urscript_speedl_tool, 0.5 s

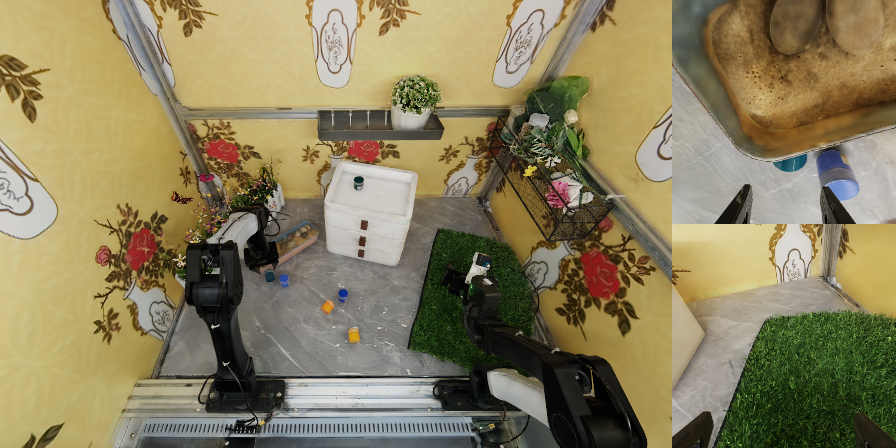R 389 761 449, 21 34 92, 96 9 -25, 93. L -242 805 488, 2 100 -7, 95 1 32, 43. Camera 875, -1 76 65, 100 1 0

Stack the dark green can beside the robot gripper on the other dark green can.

speedl(in_tool([0.000, 0.000, 0.000, 0.00, 0.00, 0.00]), a=5) # right
rq_move(0) # right
speedl(in_tool([-0.023, -0.008, 0.069, -0.20, 0.54, -0.02]), a=5) # left
rq_move(139) # left
